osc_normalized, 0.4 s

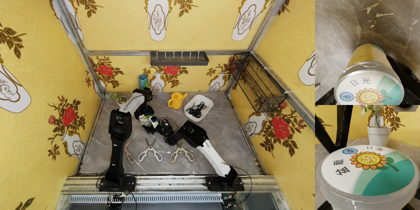R 405 160 33, 53 85 -4, 85 -53 -1, 71. L 411 171 92, -2 0 -100, 36 -93 -1, 80. Camera -126 69 888, 63 1 -77, 0 -100 -1

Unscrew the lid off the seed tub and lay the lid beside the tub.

[0.003, 0.000, -0.001, 0.000, 0.000, 0.000, 0.31, -0.003, -0.002, 0.002, 0.008, 0.002, 0.683, 0.11]
